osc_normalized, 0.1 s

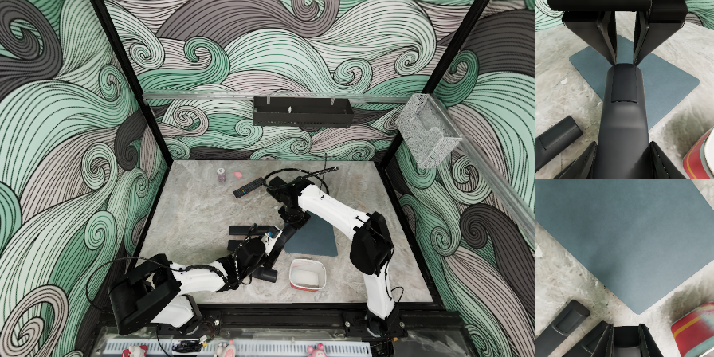R 313 -50 123, 12 -14 -98, -70 -71 1, 23. L 237 22 100, 64 -60 -47, -68 -73 0, 44. Camera -119 64 901, 64 -1 -77, 1 -100 2

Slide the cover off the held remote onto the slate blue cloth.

[-0.007, 0.008, -0.001, -0.001, 0.008, 0.006, 0.60, 0.001, -0.001, 0.006, -0.011, -0.002, 0.000, 1.00]
